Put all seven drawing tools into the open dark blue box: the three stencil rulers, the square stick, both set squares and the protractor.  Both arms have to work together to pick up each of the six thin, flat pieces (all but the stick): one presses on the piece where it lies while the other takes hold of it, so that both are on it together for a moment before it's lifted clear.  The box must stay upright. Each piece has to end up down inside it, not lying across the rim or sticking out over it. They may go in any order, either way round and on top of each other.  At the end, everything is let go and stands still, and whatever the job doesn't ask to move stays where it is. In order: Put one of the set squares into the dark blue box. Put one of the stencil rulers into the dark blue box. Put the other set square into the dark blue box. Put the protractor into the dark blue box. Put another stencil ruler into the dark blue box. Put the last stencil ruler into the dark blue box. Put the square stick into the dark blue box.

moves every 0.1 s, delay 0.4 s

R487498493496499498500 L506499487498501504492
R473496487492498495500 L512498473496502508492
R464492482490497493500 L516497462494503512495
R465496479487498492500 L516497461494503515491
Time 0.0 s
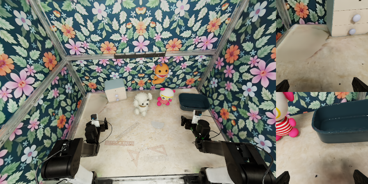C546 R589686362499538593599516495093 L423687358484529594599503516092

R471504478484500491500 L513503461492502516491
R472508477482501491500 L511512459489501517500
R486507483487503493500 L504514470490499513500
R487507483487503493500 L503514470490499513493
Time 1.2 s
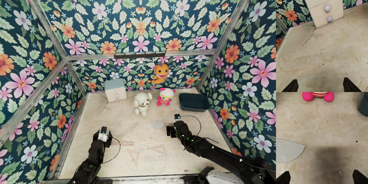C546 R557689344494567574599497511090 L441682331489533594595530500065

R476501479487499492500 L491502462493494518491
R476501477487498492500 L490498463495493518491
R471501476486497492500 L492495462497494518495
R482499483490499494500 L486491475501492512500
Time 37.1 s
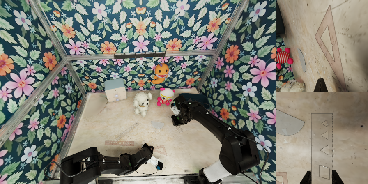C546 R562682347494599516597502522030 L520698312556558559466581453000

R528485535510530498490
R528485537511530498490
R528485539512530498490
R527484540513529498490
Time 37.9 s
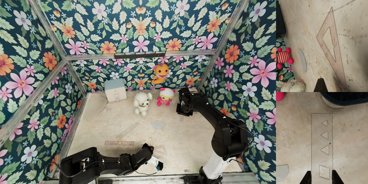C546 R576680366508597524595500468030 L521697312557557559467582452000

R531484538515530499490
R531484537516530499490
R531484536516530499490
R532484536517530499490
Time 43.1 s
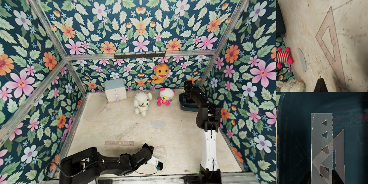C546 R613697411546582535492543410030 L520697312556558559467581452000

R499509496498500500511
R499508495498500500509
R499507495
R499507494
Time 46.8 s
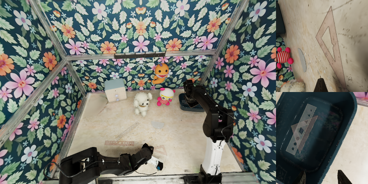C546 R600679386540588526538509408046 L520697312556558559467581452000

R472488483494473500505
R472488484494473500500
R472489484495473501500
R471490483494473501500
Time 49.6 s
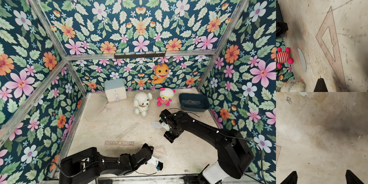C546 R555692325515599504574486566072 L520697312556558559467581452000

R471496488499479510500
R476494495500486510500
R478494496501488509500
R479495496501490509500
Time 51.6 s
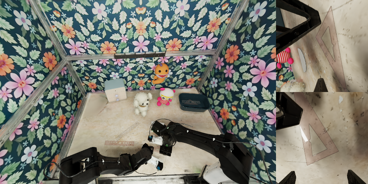C546 R540697310504600498530500595075 L520697312556558559467581452000

hold
hold
hold
hold
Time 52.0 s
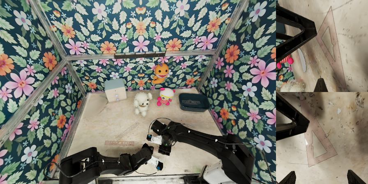C546 R538695311499600500529500596075 L520697312556558559467581452000

hold
R501508501 L502508497500501500500
R501516502 L504514494
R501516502 L504515494
R503521499 L501520496
R504523498498500498500 L499519499500500501500
R505523498498500498500 L499518500
R504519498498500498500 L499514500
R503517498 L499512500
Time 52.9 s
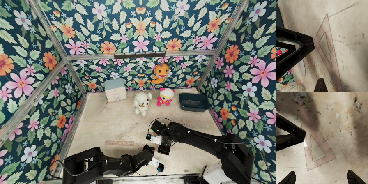C546 R537696311498600501528499596075 L522699311558557558466582453000

R503516498 L498512500
R505518497498500498500 L497515500
R505517496498500497500 L496514499
R505517495498500497500 L496512501
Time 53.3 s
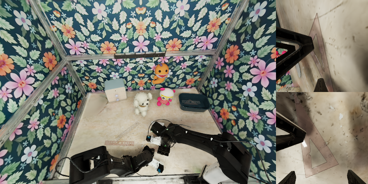C546 R537700311498600501528500596075 L522703311558557558466582453000

R505516495498500497500 L496509503
R506515496498501497500 L495509503
R506512496498501497500 L495509502
R506511496498501497500 L496509501
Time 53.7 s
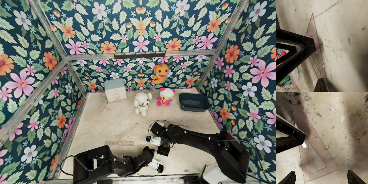C546 R536702312498600501528499596075 L522705311558557558466582453000

R507510496498501497500 L496509501
R507510496498501497500 L496509501
R507510496497501497500 L496509501
R506508496498501497500 L496508501
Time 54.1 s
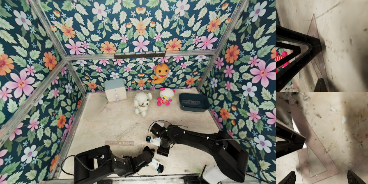C546 R536703312497600501528499596075 L523704311559556558467582454000

R504505498 L495508501
R502502499 L495507500
R502502499 L495507500499500503500
R502502499 L495507499499500503500
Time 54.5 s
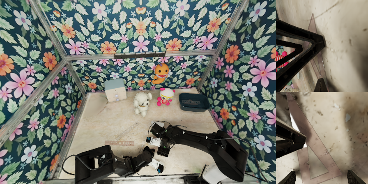C546 R537705311499600500528500596075 L523705311559556559467583454000

R502502499 L495507499499500503500
R503502500 L495507499499499503500
R503502500 L495507499499500503500
R503502500 L496506499498500503500
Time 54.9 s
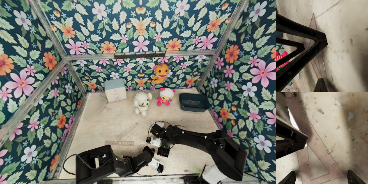C546 R537705311499600500528500596075 L523705311559555558468583454000

R502502499 L496506499499500503500
R502502499 L496506499499500503500
R502502499 L495506499499499503500
R502502500501501499460 L495506499499499503500
R503502500501501499460 L496506499499500503500
R503502499500501499460 L496506499499500503500
R503502499500501499460 L496506499499500503500
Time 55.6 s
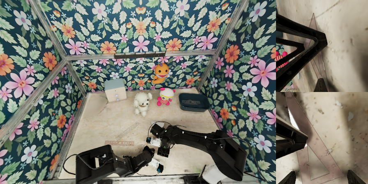C546 R537705311499600500528500596075 L523705311560555558468583455000

R503502499500501499460 L496506499499500503500
R503502499 L496506499
R503502499 L497505499
R503502499 L497505499
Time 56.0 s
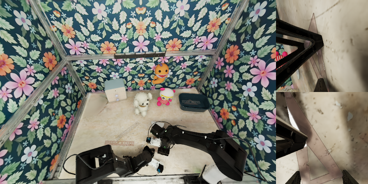C546 R537705311499600500528500596060 L523705311560555558468583455000

R503502498 L497505499
R503502498 L497505499
R503502498 L497505499
R503502498 L497505499
R503502498 L497505499
R503502498 L498490499499500500500
R503502498 L499474499500500498500
R503502498 L501463498501500497500
R507488502 L501459495501500494500
R511474505501500499490 L504453494503500490500
R514461507 L505450493504500487500
R519456517504498500490 L515451509505501485500
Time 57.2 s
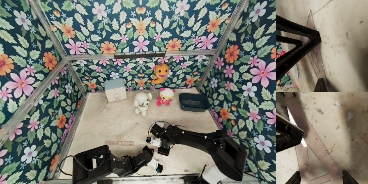C546 R537705311499600500528500596060 L520705311557559557464581453000

R521458526506497501490 L525453524506503483500
R524467526506496499490 L533455532507505482500
R526473527505495498490 L538453541509506481500
R526474529506494499490 L543449542511509480500
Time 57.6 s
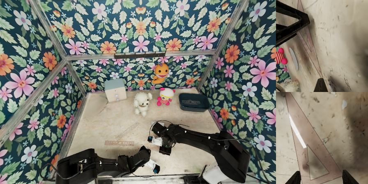C546 R540701312501600500529500596060 L515700309554563557461578451000

R517478522505494500490 L541449531511509481500
R518477524506494500490 L540447533512510481500
R512479518505494500490 L538448525512509481500
R517478526506495500490 L536452534511509483500
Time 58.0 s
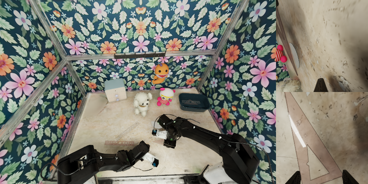C546 R548694320501600503530496595060 L515700318553564556461577450000

R522478531507495500490 L534455541511509485500
R526478537507495499490 L535456547511510486500
R520482529506494499490 L532457537510510487500
R518484530506494499490 L532458533510510488500
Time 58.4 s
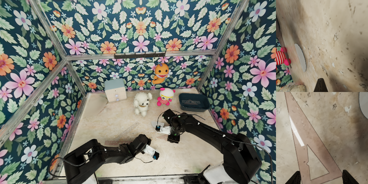C546 R553691326502600506527494596060 L518699326557562554460578452000

R520485532507493499490 L531460534510511488500
R524483540508494500490 L532460542511511488500
R518484534508495500490 L528460535511509488500
R517484534508494499490 L526467531509509490500
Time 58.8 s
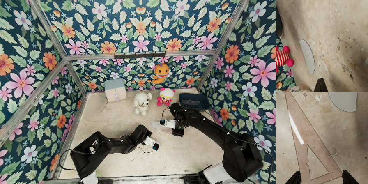C546 R561687336502599511527489596060 L520699338560561552460579454000

R519484535508494499490 L525474530507510492500
R524482541509494499490 L524482535506510494500
R521484535509496499490 L520478530507509493500
R520484534508495499490 L520474519507508493500
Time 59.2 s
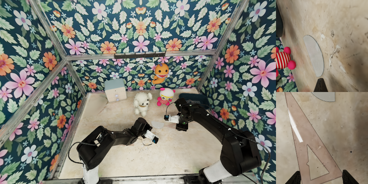C546 R568685344502599515525485596060 L521699348562561549458579455000

R521485535508494499490 L521471511508507492500
R526484540509494499490 L522469512508506491500
R529484542509495499490 L522468513509505490500
R527483542509494499490 L521468513509504490500
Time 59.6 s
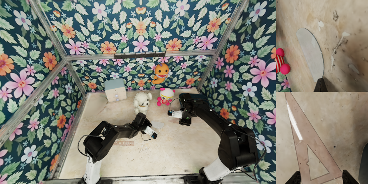C546 R575683353503598520523479595060 L521705356562565543453575454000

R526483543509494499490 L520468512509504491500
R518485534508494500490 L520468512510503491500
R519486533508494500490 L519468512510503491500
R521486535508494500490 L519468512510503490500
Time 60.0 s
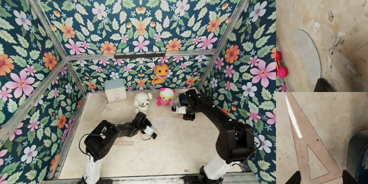C546 R584681363505597525521474594060 L522705356563567540451574454000

R526485541509495500490 L519469511509503491500
R521486534508495500490 L517472510509502492500
R521487533508495499490 L512478508507501493500
R521487534507494499490 L507485505505501495500
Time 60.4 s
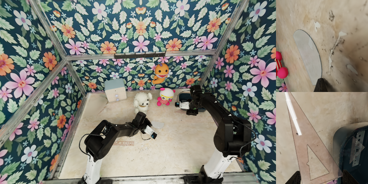C546 R591680373505595530518470594060 L522705356563566540451574454000

R527486540508495499490 L504490503503500497500
R522488531507496500490 L502493501
R523491528505496500490 L501495501
R523492529505495500490 L500496500
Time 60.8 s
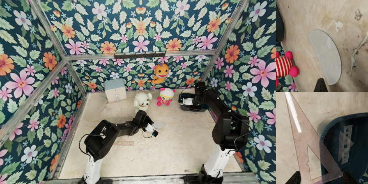C546 R599679382506594534516465592060 L525700359567560542455579459000

R526492534505495500490 L500497500
R520494523504495500490 L500497500
R516497519503495500490 L500497500
R511498517503495500490 L500497500
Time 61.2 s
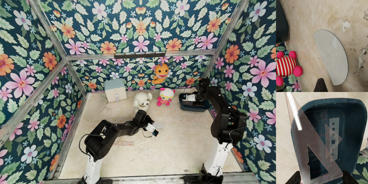C546 R607678392506592539514461591060 L526698359569558543456581461000

R510496521504496500490 L500497500
R511498518504497500490 L500498500
R510497515503497501490
R508496512503497501490
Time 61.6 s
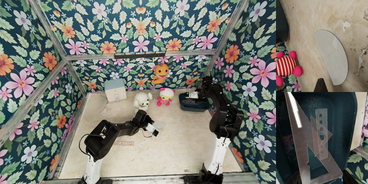C546 R614679400506591541512458590060 L526698359569558543456581461000

R507494512503497501490
R506495510503498501490
R506495511503498500490
R507496510503498500490
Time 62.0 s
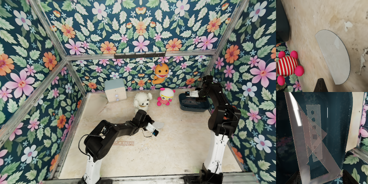C546 R617680404506590543510457590060 L526698360569558544456581461000

R505496509503498500490
R504495507503498501490
R503494506502498501490
R502493506503498501490
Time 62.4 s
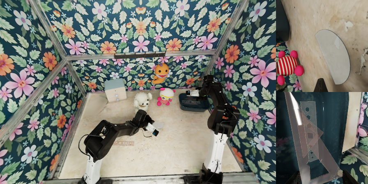C546 R618681407506590543509456589060 L526698360569558544456581461000

R502493505503498501490
R501494504
R501494503
R501495503
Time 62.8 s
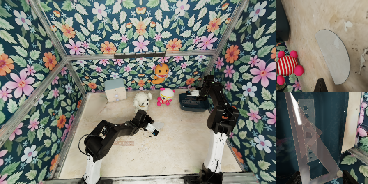C546 R619681408506590544509456589060 L526698360569558544456581461000

R500496503
R500497502
R500498502
hold
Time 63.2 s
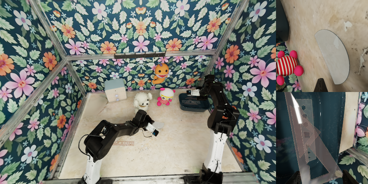C546 R619680408504589545508455589060 L526698360569558544456581461000

hold
R500516500498500500490
R499529500496500500490
R499534499496500500490
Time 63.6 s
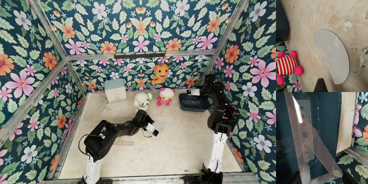C546 R619679409504589546508454588060 L526698360569558544456581461000

R499539498495500501490
R498534498496500500490
R499527500
R499523499
R499520500498500500490
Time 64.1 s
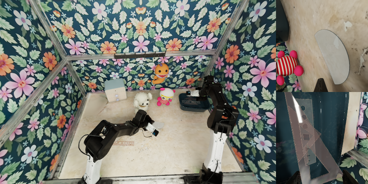C546 R619685409503590544508456589060 L526698360569558544456581461000

R499517500
R499516499
R499514499
R499514498
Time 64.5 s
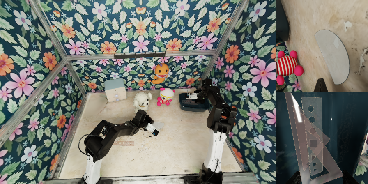C546 R619692409503591542508458590060 L526698360569558544456581461000

R498515497
R498514497
R498512497498500500514
R498510497498500500511
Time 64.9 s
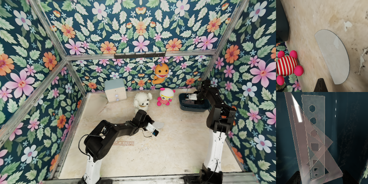C546 R619695409503591542508458590060 L526698360569558544456581461000

R498510496498500500510
R498511495
R497511495
R498507496
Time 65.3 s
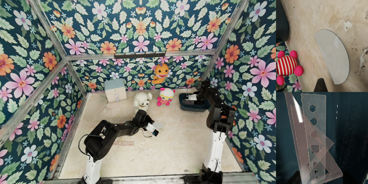C546 R620696410503590543508457590066 L526698360569558544456581461000

R499503499
hold
hold
hold
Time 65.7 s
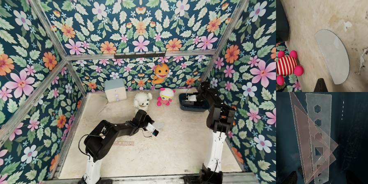C546 R619699409503591542508458591071 L526698360569558544456581461000

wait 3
R500476499502500499500
R500452499505500498500
R495434495505500499500
R491415493507500499500
R492421495508500499500
R482432488506500502500
R472449481502500506500
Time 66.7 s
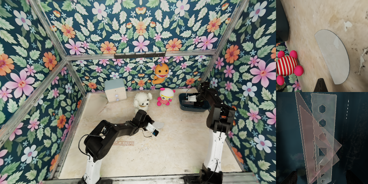C546 R619699407502592540509460591071 L526698360569558544456581461000

R467462478500499508500
R460469475498499510500
R457472473499499512500
R454473473499499513500
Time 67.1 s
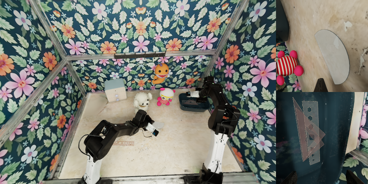C546 R618682406503590544508456590071 L526698360569558544456581461000

R465474479501500510500
R464474482502500511500
R461478481501500512500
R456480479501500513500
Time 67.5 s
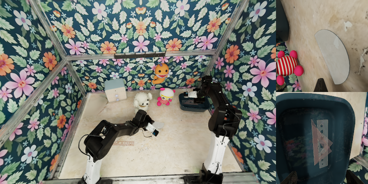C546 R608679399496592539510462592071 L526698360569558544456581461000

R452480480502499514500
R451481481502499514500
R453481483503500514500
R454484483503500514500
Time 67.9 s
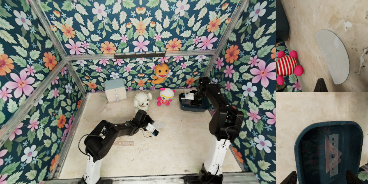C546 R598678392488593534513467594071 L526698360569558544456581461000

R454486481502500515500
R455487481501500515500
R466483488503500512500
R465484488502500512500
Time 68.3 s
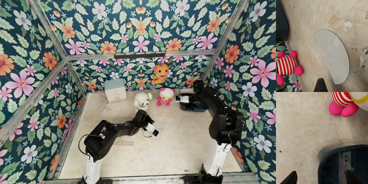C546 R584680384478593530514473595071 L526698360569558544456581461000

R463486486502500513500
R457489481501500514500
R465486486501500512500
R465485488502500513500
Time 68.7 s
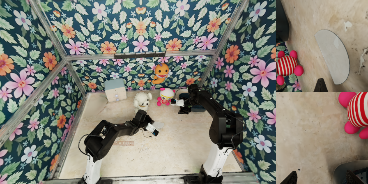C546 R573683377469591525516479596071 L526698360569558544456581461000

R463487488502501514500
R458491481500500515500
R464487487501500513500
R464487489502500513500
